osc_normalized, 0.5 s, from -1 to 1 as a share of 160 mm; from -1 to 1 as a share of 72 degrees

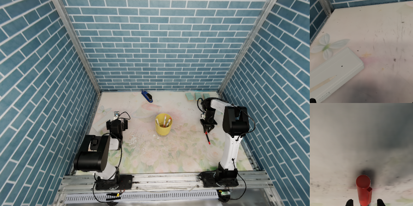R 310 -315 24, -39 -3 -92, 1 -100 3, 23. L 373 337 88, 88 25 -39, 20 -96 -18, 93. Camera -121 89 876, 64 -3 -77, -2 -100 1

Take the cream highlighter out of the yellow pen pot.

[0.057, 0.638, 0.567, -0.094, -0.235, -0.107, 0.47, 0.000, 0.000, 0.000, 0.000, 0.000, 0.000, -1.00]
